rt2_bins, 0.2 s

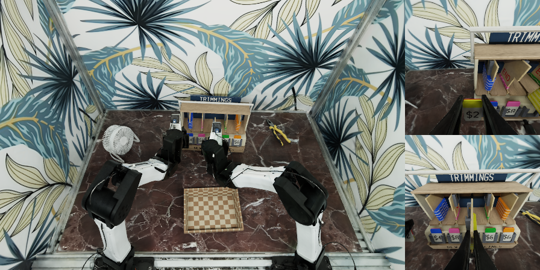R 451 -12 168, 98 -5 -20, -5 -100 -2, 4. L 491 139 158, 96 -5 -27, -5 -100 0, 31. Camera -115 58 879, 62 -2 -78, -1 -100 2

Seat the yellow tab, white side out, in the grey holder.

0 135 128 128 128 128 128 252 128 128 128 128 128 128 186
